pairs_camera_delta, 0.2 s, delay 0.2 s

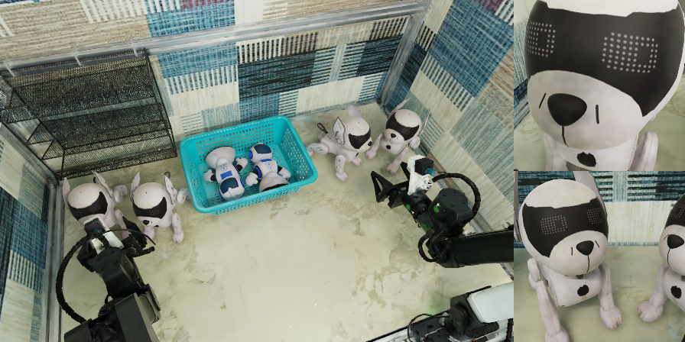R 353 0 837, -35 -71 60, 94 -25 25, 92. L -365 148 769, -56 -53 63, 81 -49 32, 91. Camera 823, 1 -57 -82

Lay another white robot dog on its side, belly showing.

R: position x=+0 y=+0 z=+0 rotation rx=+0.1 ry=+0.0 rz=+0.0 | L: position x=-29 y=-28 z=+20 rotation rx=+1.1 ry=-0.8 rz=+0.7 grip=+1
